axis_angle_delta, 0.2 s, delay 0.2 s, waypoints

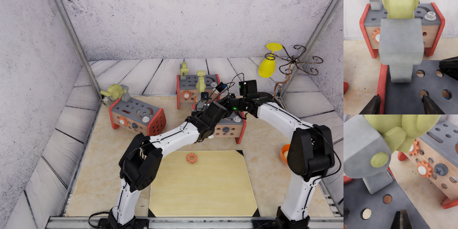R 496 -96 183, 49 66 -57, 80 -60 0, 0. L 447 -24 187, 87 -2 -50, -2 -100 0, 50. Camera -125 94 848, 65 2 -76, 1 -100 -2

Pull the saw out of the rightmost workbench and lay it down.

right position: 0.0 0.0 -0.2; rotation: -0.57 0.74 -0.37 0.5; gripper: 0.1
left position: 0.0 0.1 0.1; rotation: 0.36 -0.08 0.93 0.5; gripper: 5.0
